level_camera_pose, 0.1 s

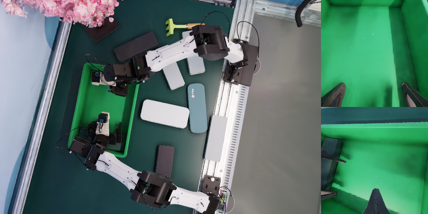R -206 1103 189, -58 78 -24, -3 27 96, 0. L -221 1159 56, 14 69 71, 99 -4 -16, 91. Camera 1191, 0 99 11, 100 0 0
R448776297442578476497527596000 L445790264514569571599496484091

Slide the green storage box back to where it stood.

R462774296445580476499528596000 L455775264511567573599500484091
